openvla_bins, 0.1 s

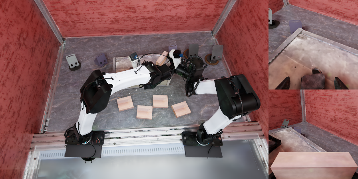R 149 -154 823, -80 -49 34, 59 -72 36, 86. L -10 -108 816, -47 -43 77, 84 -49 24, 65. Camera 845, -1 -46 -89

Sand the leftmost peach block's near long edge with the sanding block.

128 128 128 128 128 128 122 128 128 130 128 128 128 170
